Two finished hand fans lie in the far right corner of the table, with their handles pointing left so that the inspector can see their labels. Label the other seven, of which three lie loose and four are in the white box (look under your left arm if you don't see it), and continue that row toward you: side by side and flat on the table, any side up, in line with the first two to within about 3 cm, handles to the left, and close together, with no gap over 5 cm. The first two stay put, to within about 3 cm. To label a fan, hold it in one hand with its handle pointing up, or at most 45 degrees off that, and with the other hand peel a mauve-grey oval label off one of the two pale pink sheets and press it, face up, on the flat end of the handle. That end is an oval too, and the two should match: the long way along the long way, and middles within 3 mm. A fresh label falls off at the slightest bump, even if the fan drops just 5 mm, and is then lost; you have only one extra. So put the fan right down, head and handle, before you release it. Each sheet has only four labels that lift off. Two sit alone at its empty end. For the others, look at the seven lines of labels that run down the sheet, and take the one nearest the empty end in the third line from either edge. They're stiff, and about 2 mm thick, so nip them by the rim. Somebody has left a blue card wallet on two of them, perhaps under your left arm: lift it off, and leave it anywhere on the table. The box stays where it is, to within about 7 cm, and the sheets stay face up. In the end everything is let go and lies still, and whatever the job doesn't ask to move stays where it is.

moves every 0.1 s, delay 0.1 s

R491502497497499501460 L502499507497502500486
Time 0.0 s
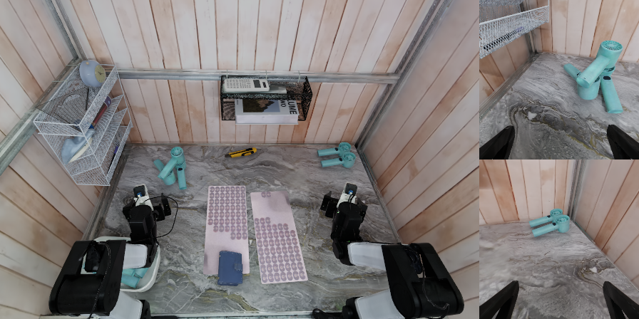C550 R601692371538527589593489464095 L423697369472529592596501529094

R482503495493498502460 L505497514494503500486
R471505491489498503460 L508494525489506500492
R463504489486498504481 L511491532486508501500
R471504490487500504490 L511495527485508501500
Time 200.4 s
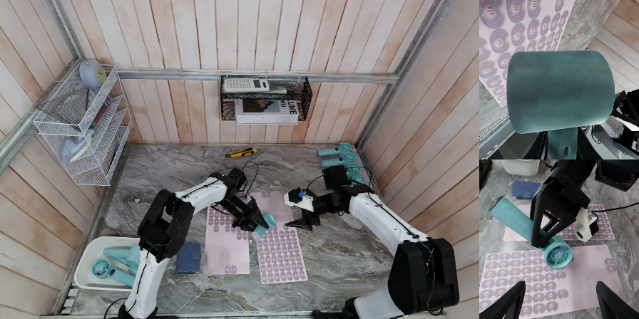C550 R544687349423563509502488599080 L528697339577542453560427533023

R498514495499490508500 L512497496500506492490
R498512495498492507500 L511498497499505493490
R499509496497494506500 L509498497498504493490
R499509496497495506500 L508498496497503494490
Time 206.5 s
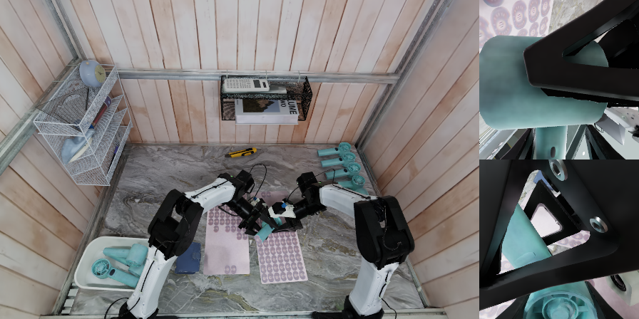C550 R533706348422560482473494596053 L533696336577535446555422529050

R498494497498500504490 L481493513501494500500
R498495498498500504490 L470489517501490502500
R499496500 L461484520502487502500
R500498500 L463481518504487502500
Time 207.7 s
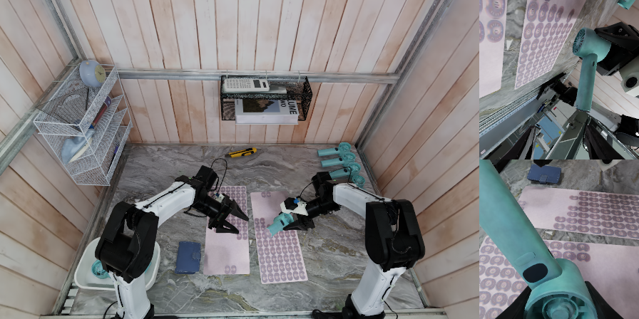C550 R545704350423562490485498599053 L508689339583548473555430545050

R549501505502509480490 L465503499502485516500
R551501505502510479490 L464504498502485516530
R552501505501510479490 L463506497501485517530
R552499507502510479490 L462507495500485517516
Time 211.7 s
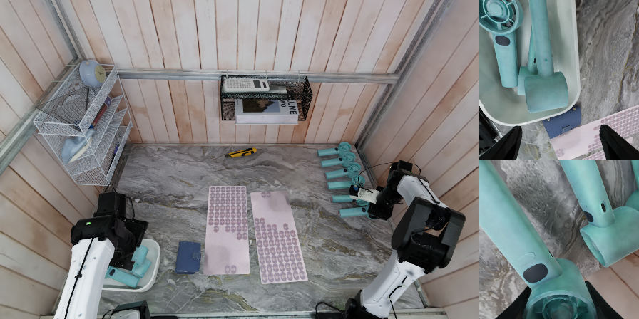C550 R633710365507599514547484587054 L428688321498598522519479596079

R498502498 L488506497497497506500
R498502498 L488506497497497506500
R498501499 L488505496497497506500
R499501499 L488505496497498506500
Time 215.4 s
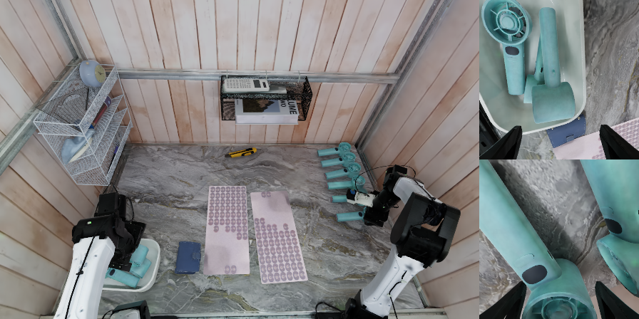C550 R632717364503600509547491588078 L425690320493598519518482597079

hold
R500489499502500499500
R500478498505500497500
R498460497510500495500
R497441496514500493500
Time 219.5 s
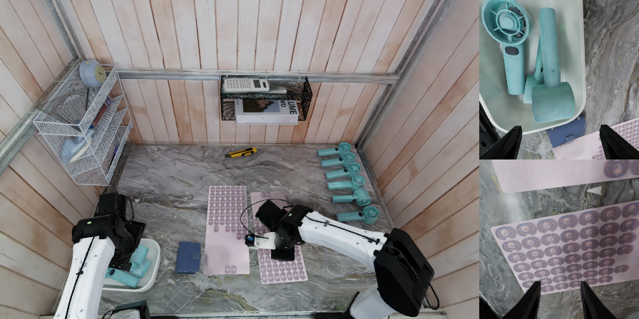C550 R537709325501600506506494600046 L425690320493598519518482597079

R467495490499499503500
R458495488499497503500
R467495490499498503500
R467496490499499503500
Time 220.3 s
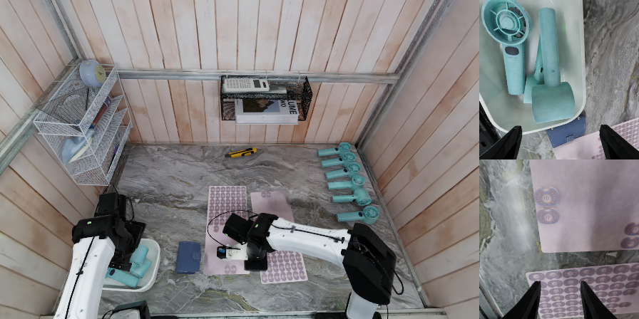C550 R516710317499600504498496600046 L425690320493598519518482597079

R476498496
R475499497499499502500
R477499495
R482498496
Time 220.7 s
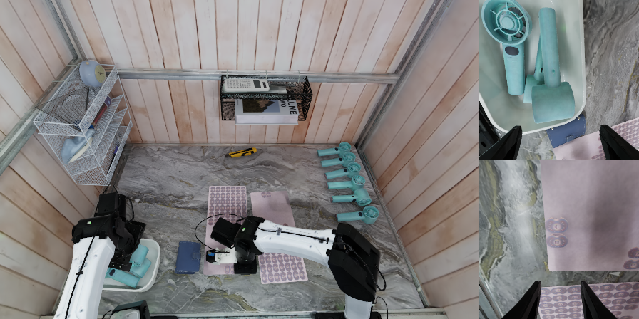C550 R509712315499600502497498600046 L425690320493598519518482597079

R485499500499500501500
R487499502
R489500504
R490500503
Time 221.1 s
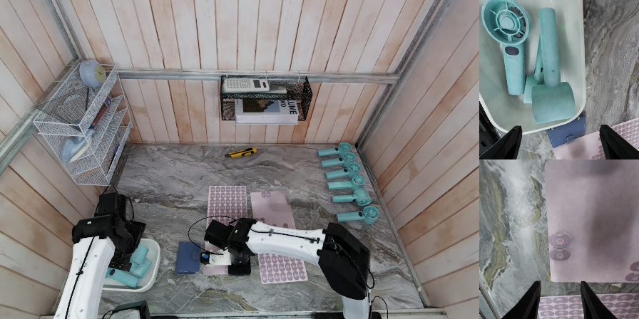C550 R505714315499600501496499600046 L425690320493598519518482597079

R491500503
R490500503
R491498503
R491496503
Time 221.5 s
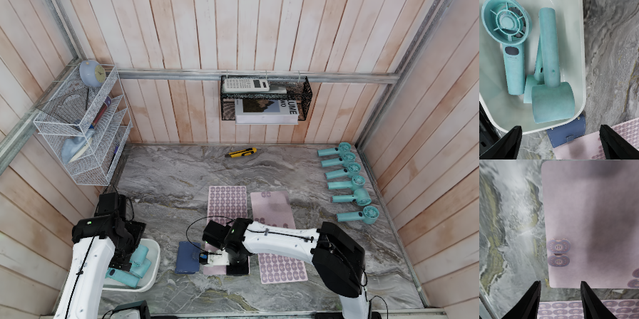C550 R504716315501600500496500600046 L425690320493598519518482597079

R492494503
R492493503
R492494502
R492494502
R493495502
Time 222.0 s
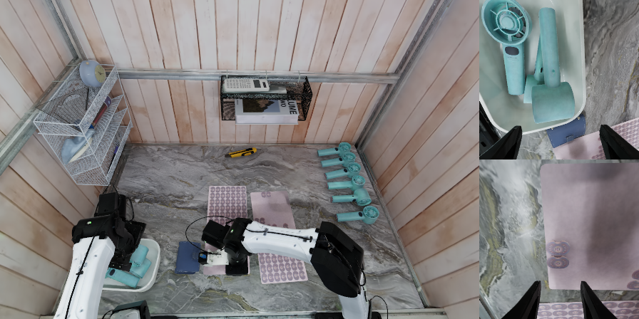C550 R503715315500600501496499600046 L425690320493598519518482597079

R496496501
R498498500
hold
hold
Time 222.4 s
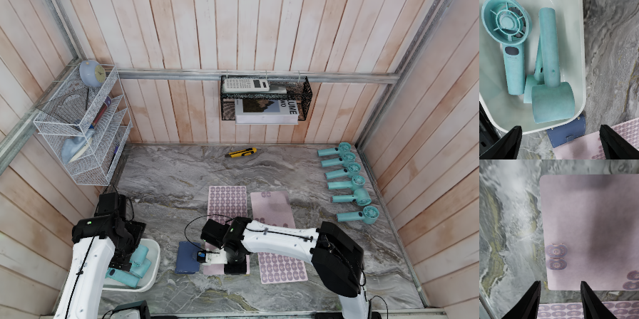C550 R502715316498600501496499600046 L425690320493598519518482597079

R499501500 L500503500499499500500
R499503499501500499500 L500506500498499500500
R499503499 L500508500497499501500
R499505498 L499511499495499501500
R500507499 L499513498494499501500
R500508500 L499514497494499501500
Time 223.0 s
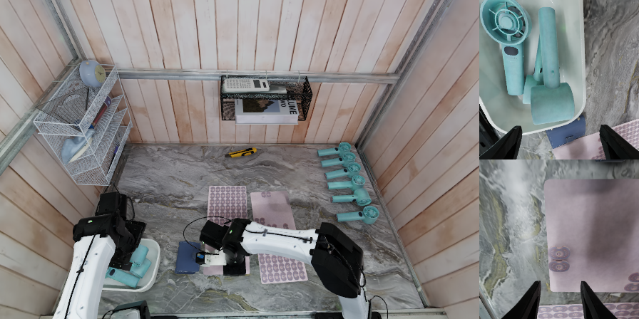C550 R501715315498600501496499600046 L425691321493598518517483597079

R501508500 L499514496494499501500
R502509500502500497500 L499516495493498501500
R503509500502500497500 L499516494493498501500
R504510500501500497500 L499518493492498501500
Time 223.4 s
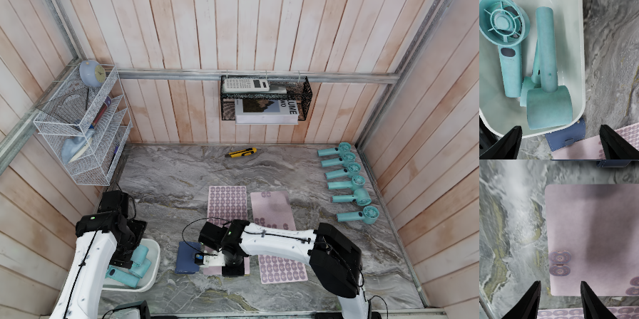C550 R500716314497600501496499600046 L425692322493598516517485597079

R505509501501500497500 L499518493492499501500
R505509502501501497500 L499517492492499501500
R506509502502501497500 L499517492492499500500
R506510502502500496500 L499517492492499500500
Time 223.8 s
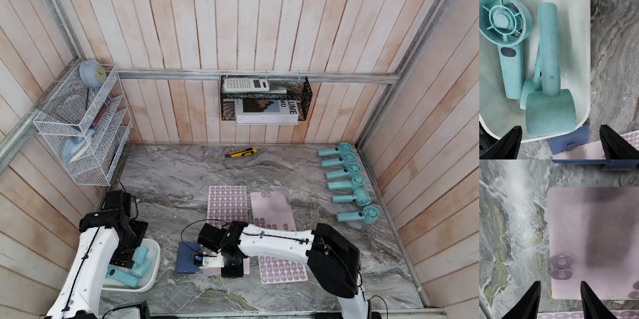C550 R500717314497600501496499600046 L425695322493599512516489598079

R507510502501500496500 L499517492492499500500
R507511501501500496500 L499518491491499500500
R507510501501500496500 L499518491491499500500
R507509502501500497500 L499517491491499500500
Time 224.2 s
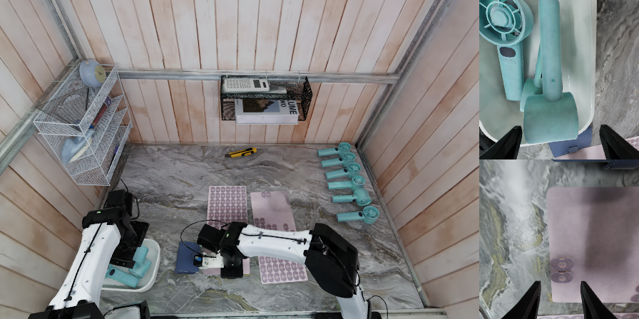C550 R499718314498600501496499600046 L425698322493599508516493598079

R507510501501500496500 L498517491491499500500
R508510501501500496500 L498517490491499500500
R508511501501500496500 L499516490492499500500
R508510501501500496500 L499517490491499500500
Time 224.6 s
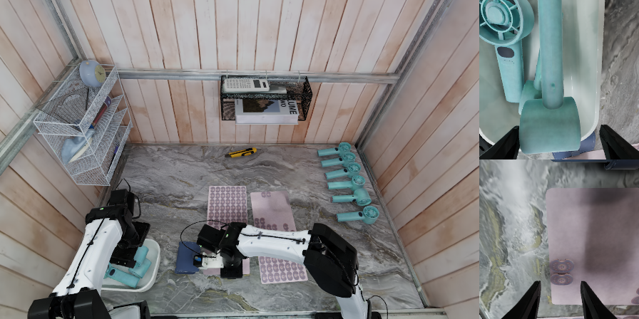C550 R499718314498600501496499600046 L425700322494600504516497599079

R508511501501500496500 L499517489491499500500
R509511501501500496500 L499517489491499500500
R509510501501500496500 L499514489493499500500
R509509501501500496500 L499511489494499500500
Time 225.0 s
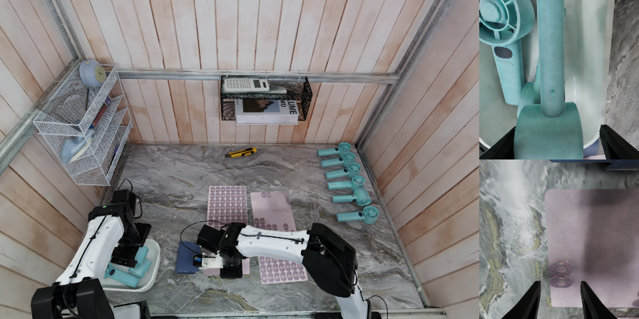C550 R499719314498600501496499600046 L425703322495600500516501599079

R509509501501500496500 L499509489494499500500
R509509501501500496500 L499509489494499500500
R509509501501500496500 L499509489494499500500
R508507501501500496500 L499509489494499500500
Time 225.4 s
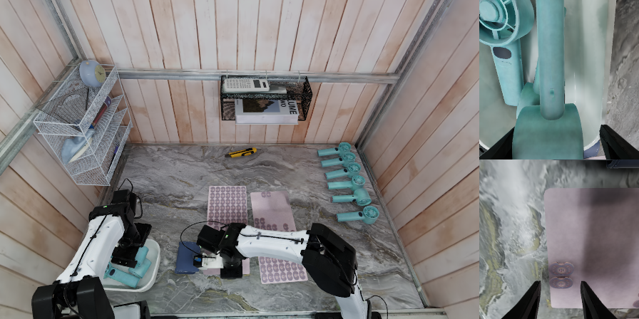C550 R499720314499600501496499600046 L425703322495600500516501599079

R505504501 L499507490495499501500
R503501501 L499504493496500501500
L499502495
L500500497
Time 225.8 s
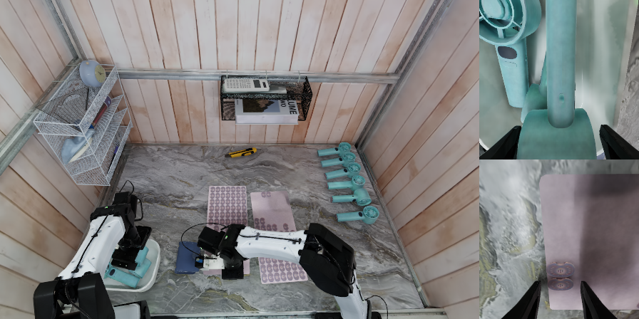C550 R501722314501600502496498600046 L424705320494600496516505599079

L501500497
L501500497
L501500498
hold
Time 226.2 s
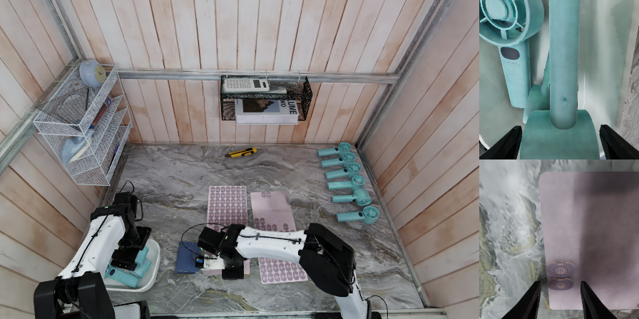C550 R501722314501600502496498600046 L424705320494600495516506599079

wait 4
R500502500
R501505500499500499500
R501506500
R500505501
R500505501
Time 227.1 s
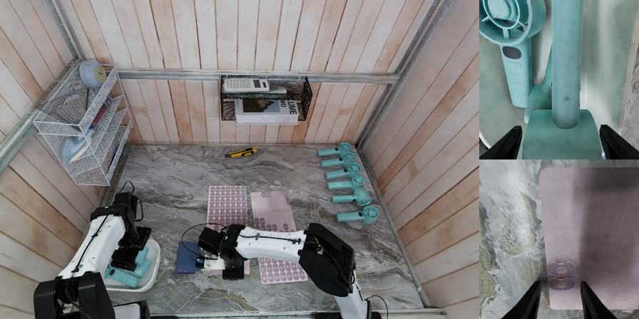C550 R501722314502600502496498600046 L424705319494600494516506599079

R500504501
R500504501
R500503501
R499503501
R499503501
R499502501
R499502501
R499502500
R500500500
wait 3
R500500500500500500479 L501500500501500500460
R500500500500500500479 L502500500501500500460
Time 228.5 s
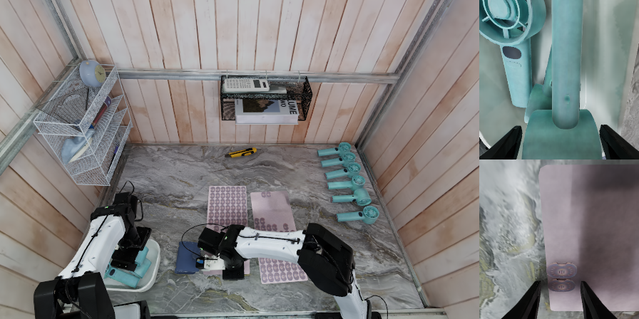C550 R502722314503600502496498600042 L424705319494600494516507599070

R500500498499500500488 L501499500501500500460
R501500498 L501499500501499500460
R501500498 L501499500501499500460
L501499500501499500460
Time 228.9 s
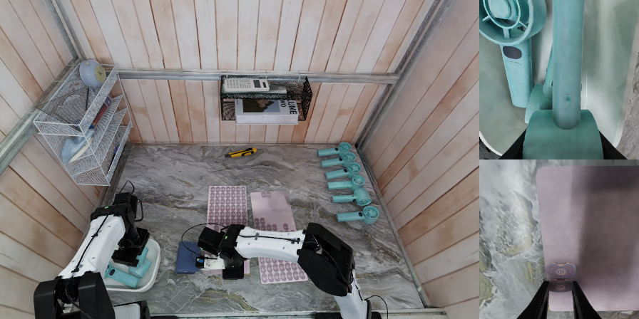C550 R501722315502600502496498600028 L424705319494600494515507599053

R501496499
R501493499500500502500
R501488499 L501494501504501500490
R501484499501500504500 L501488501508501501490
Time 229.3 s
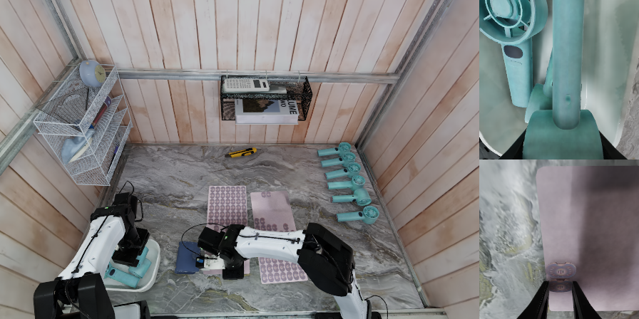C550 R501722315502600502496498600028 L424705319494600495514506599053

R502480499501501505500 L500476502514501502490
R502475500501501506500 L500466504520501503490
R503471503501503507500 L503462506523503504490
R502467506501504509500 L506464507523505505490
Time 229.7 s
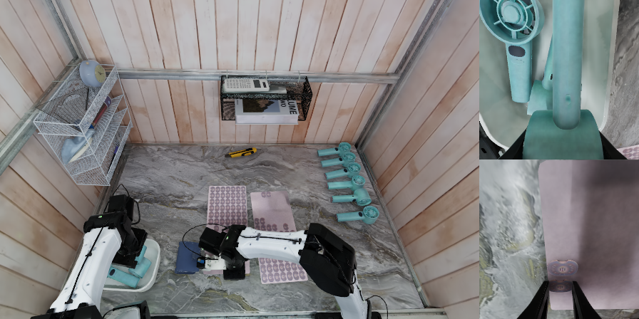C550 R502722314502600503496498600028 L425698319491599510515491599053

R505465509501507510500 L514476511520510506490
R506465511500508510500 L518485515518514508490
R507465512500510511500 L521492519517516509490
R507464512499511511500 L520492525519516510490
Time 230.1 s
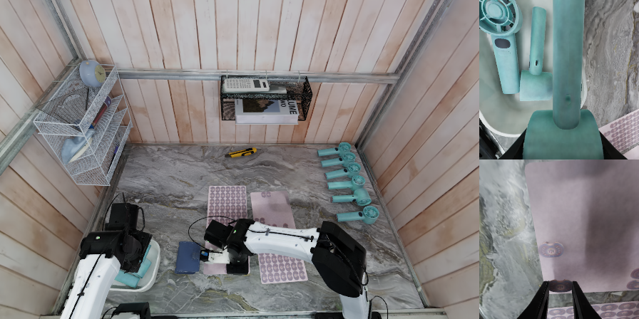C550 R504717317497600503502497600028 L431692318490595529528475593053

R508464512499511512500 L520489530522516510490
R508462512499511512500 L520486533523516510490
R508463512499511512500 L521485534524516510490
R508463511499511512500 L522483535525516510490
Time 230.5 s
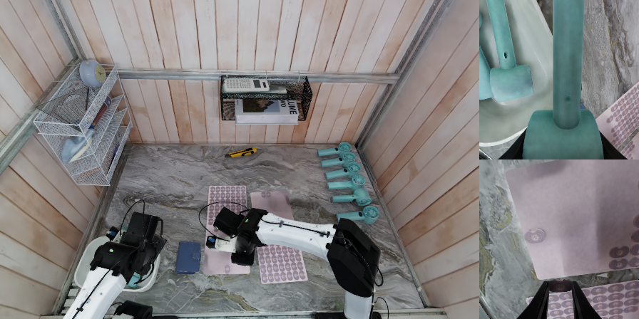C550 R508709323490599503514499599028 L441693322491589544551466579053

R509464511499511512500 L524482535525517510490
R509464510499511512500 L525480535526518510490
R509464510499511512500 L526478536527518509490
R509464510499511512500 L527477536527518509490
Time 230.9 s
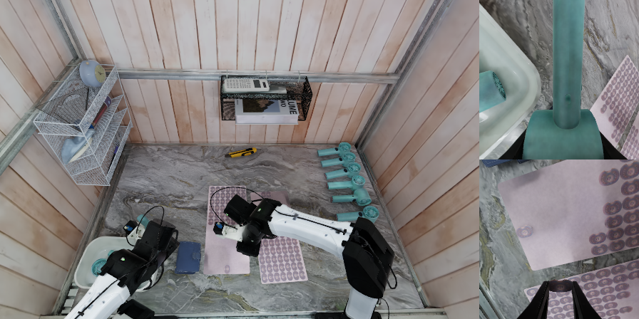C550 R511704327484599503524501597028 L448694326494582557568461563053

R509464510499511512500 L528476536527518508490
R509463511499511512500 L530474536528519508490
R508463511499511512500 L531474536528519507490
R507461511500511513500 L533473535528520507490
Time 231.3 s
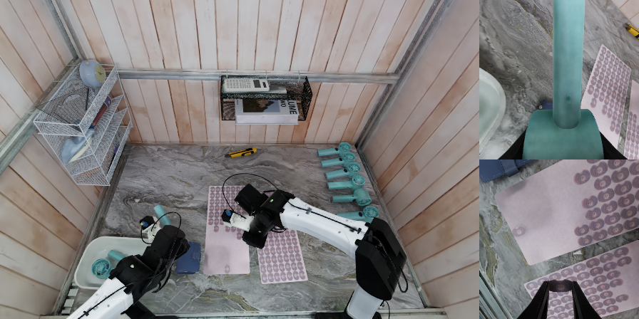C550 R515699332478597503535505594028 L456695330500572570582460541053

R505458512501511513500 L535472535529520506490
R504456514502511514500 L537470535529521506490
R504454515502511515500 L538469534529521505490
R505455515502511515500 L539466534530522504490
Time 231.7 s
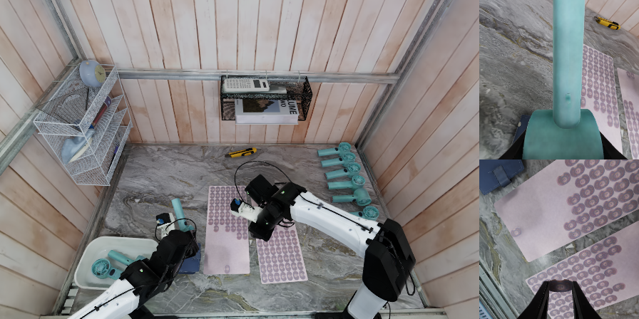C550 R519694336473596504545509589028 L463697335510562578592465516053

R505455514502511514500 L542465532530523502490
R505455513502511514500 L544463531530524502490
R505455513502511514500 L546462531530525501490
R506455513502511514500 L546461530531525501490
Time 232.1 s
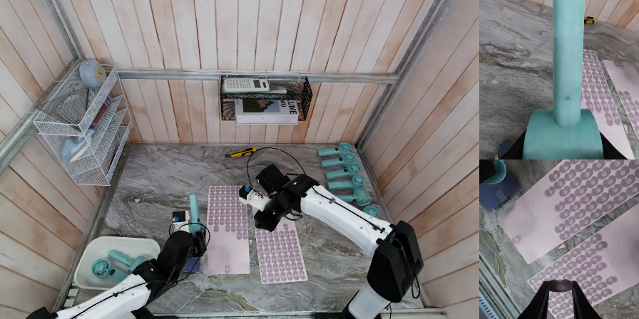C550 R522688341467594506554514583028 L471700340521553582596474492053

R506454513503511514500 L546460529532526500490
R506454512503511514500 L545459528533526500490
R506454512503511514500 L544457528533526499490
R506453512503511514500 L544456527534526498490
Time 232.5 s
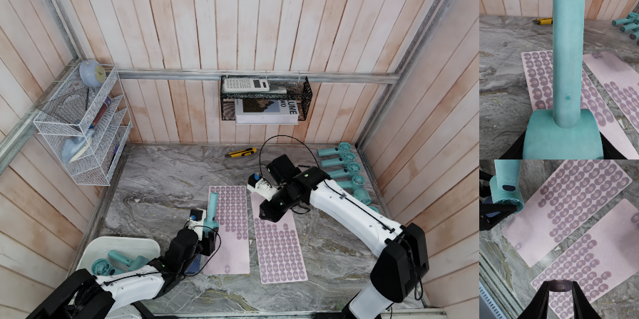C550 R525682346461592509562519576028 L482703345538545581593484466053

R506453512503510514500 L544454526534526498490
R507453512504510514500 L545452527535526498490
R507453511504510514500 L546449529536526498490
R508453511504511513500 L546449529536527497490
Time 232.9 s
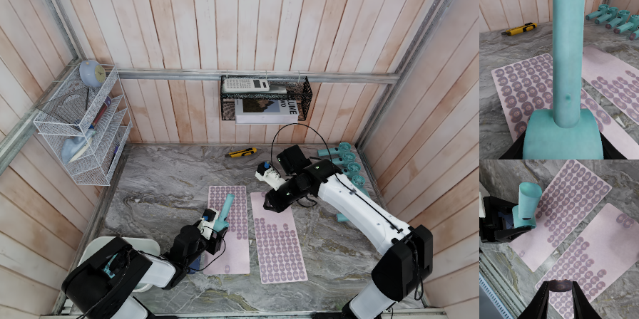C550 R528676351456589513569525568028 L491706349553538576583495444053

R507454511503510513500 L544453526535527498490
R506455510503510513500 L543458523534527499490
R505460508503509512500 L542461520533527500490
R503466506502508511500 L538464517532525500490
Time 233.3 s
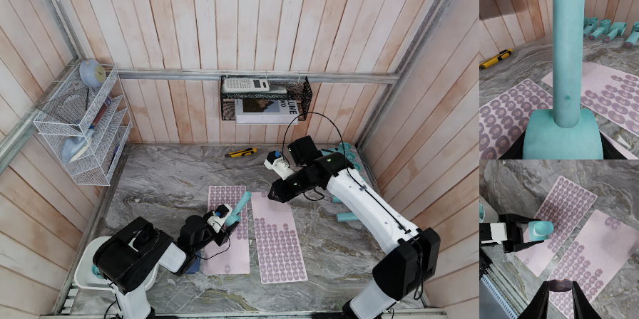C550 R531669356451586517574530560028 L502705355569528567567509427053

R501471503502505509500 L529466513528520499490
R498477501502503508500 L525468511525517499490
R496482500501502506500 L522470511523516498490
R495486499500501505500 L520472512521514498490
